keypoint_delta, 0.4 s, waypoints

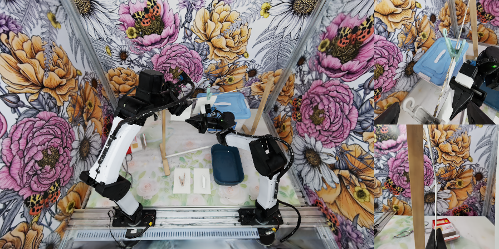R 5 577 521, -98 -19 -1, -1 -4 100, 1. L -11 411 500, 63 40 67, 59 32 -75, 76. Camera 882, 0 76 65, 100 0 0

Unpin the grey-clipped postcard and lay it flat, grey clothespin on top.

R500500500500500505500500496 L500500500497500503502503496
